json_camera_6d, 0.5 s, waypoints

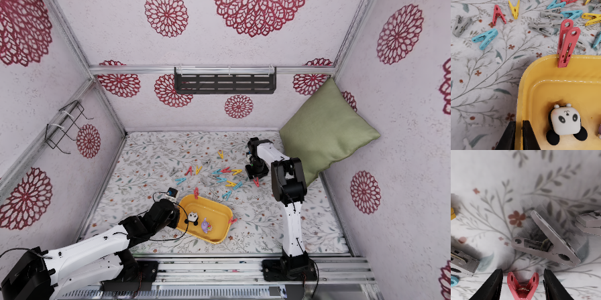R 155 146 1012, 1 66 75, 96 -21 17, 44. L -213 259 846, 23 -4 97, 94 26 -22, 7. Camera 883, 0 -64 -77
{"right": {"position": [0.155, 0.146, 1.012], "rotation": [-0.269, -0.719, 0.641, 0.963, -0.206, 0.173], "gripper": 0.044}, "left": {"position": [-0.213, 0.259, 0.846], "rotation": [0.240, -0.966, -0.093, 0.943, 0.255, -0.216], "gripper": 0.007}}

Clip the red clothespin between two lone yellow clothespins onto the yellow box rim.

{"right": {"position": [0.155, 0.145, 1.013], "rotation": [-0.264, -0.721, 0.640, 0.965, -0.200, 0.172], "gripper": 0.009}, "left": {"position": [-0.212, 0.259, 0.845], "rotation": [0.246, -0.964, -0.099, 0.942, 0.262, -0.210], "gripper": 0.002}}
